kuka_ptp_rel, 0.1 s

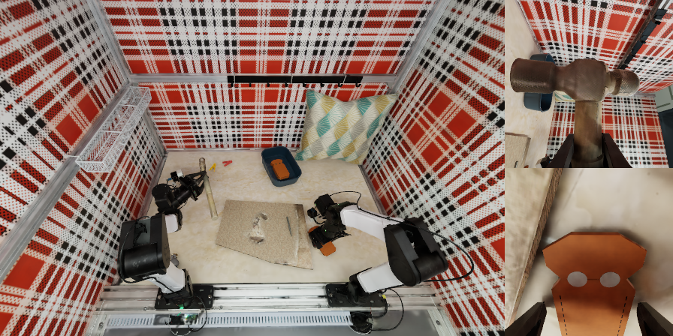R joints 19 86 41 -45 0 -8, 204 -237 17, -2 -1 -100, 44 -90 0, 80. L joints 14 90 31 61 54 -95, 393 257 221, 76 -65 2, 4 7 100, 21. Camera -123 75 884, 64 -1 -76, -1 -100 1

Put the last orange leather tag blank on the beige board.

R: GRIP(80.3)
L: GRIP(0.0)
